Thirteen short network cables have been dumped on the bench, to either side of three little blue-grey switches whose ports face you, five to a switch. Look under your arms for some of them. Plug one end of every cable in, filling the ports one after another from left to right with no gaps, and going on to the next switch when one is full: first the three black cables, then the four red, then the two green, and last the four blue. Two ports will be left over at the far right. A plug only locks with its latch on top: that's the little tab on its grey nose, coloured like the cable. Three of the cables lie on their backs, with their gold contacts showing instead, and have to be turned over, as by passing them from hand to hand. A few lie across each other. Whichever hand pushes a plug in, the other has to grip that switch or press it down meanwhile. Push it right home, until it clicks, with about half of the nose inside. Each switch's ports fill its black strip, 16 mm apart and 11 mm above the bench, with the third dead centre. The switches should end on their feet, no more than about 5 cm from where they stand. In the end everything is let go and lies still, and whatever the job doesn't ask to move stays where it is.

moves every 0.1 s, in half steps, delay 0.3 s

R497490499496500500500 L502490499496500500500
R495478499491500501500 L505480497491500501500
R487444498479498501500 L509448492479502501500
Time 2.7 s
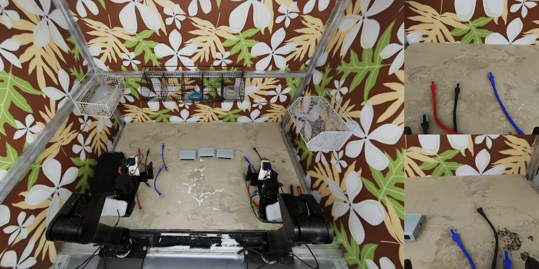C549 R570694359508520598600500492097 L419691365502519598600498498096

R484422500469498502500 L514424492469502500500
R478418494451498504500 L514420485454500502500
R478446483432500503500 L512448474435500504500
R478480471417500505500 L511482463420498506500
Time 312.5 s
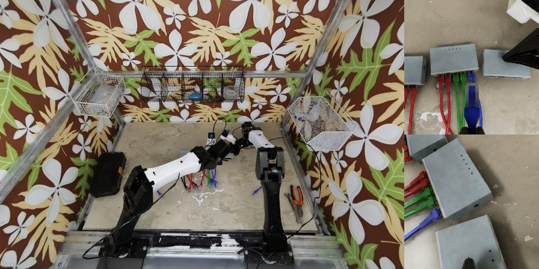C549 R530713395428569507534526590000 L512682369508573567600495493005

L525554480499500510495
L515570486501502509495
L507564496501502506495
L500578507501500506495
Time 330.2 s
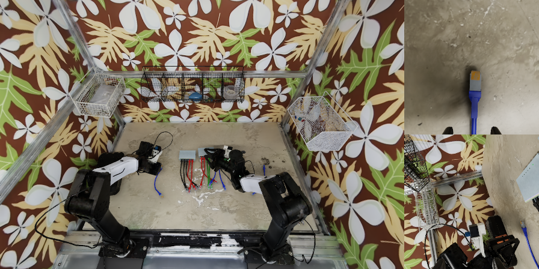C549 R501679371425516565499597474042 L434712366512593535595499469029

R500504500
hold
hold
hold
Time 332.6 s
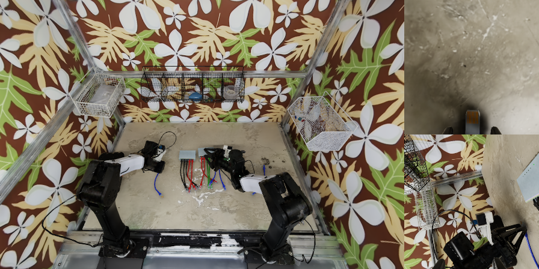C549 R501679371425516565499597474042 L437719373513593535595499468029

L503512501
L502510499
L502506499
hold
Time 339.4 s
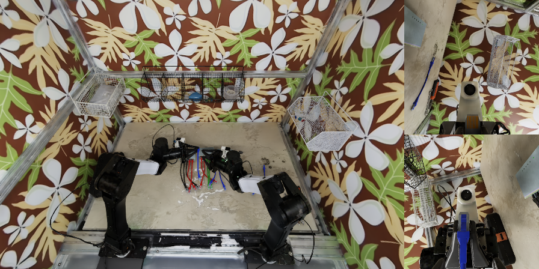C549 R498680370425517563500597474042 L493680378596509528501404527011

R480490514
R485492514
R488494512
R495494510
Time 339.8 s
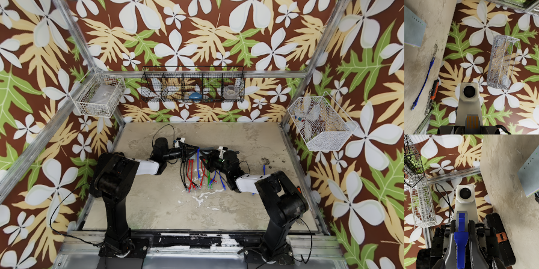C549 R495680370425517564500597474042 L493680378596509528501404527011

R496492512
R497492511
R495492510
R495494508
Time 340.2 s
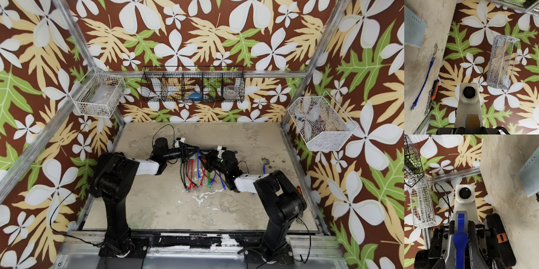C549 R494681370425517564501597475042 L493680378596509528501404527011

R498496504
hold
hold
hold
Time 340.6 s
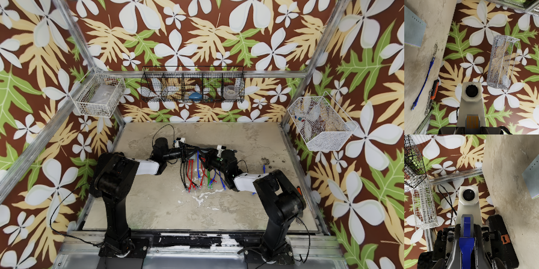C549 R493679372425516564499597475042 L493680378596509528501404527011

R500502500500500500460
R500502500500500500460
R500502500500500500480
hold
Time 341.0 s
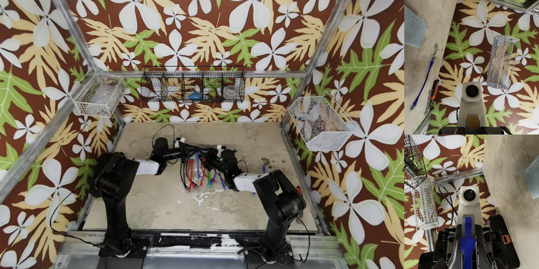C549 R493679372425516565499597475031 L493680378596509528501404527011

hold
hold
L500500500499500498515
L500500500497500499515
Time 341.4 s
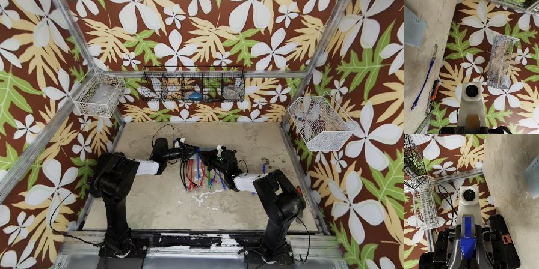C549 R493679372425516565499597474005 L493680378595509528501403526011

L500500500497500499513
hold
R500496500
R500496500
R500496500 L492500502
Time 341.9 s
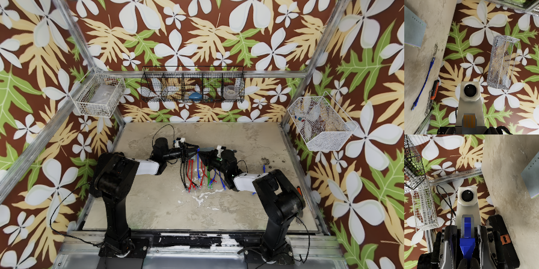C549 R493680372425517564499596474005 L493680378595509528501404527025

L486500504
L468500505
L454502502
R504496500501500497496 L454504504509504504500
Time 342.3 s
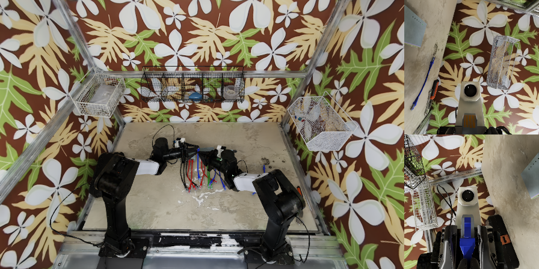C549 R493680372425517564499597474005 L493680378595509528501404527025

R510496501501500495496 L464500503517508506500
R520498498501500483496 L497498502532516511500
R526498494501500471496 L521504504541522515500
R535494488501500460496 L535508512551524519500
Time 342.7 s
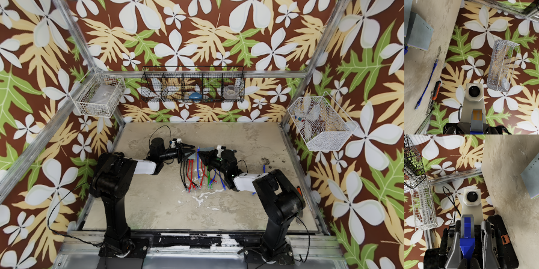C549 R493680372425517564500597475005 L487682379595510530501404528025

R544488488503500451496 L540514513553526519500
R551496488502500445496 L541520510555526521500
R554512484499500440496 L539520511555526521500
R555524479495500438496 L539520514555524521475
